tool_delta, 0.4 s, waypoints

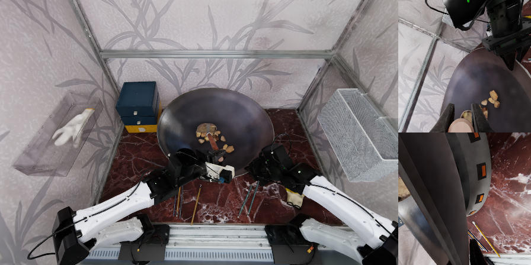R 200 718 341, -46 78 43, 36 61 -71, 6. L 78 573 328, 80 23 55, 10 86 -50, 19. Camera 881, -1 80 60, 100 1 0

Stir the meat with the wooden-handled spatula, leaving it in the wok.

R500500500500500500494 L511497492502503494481
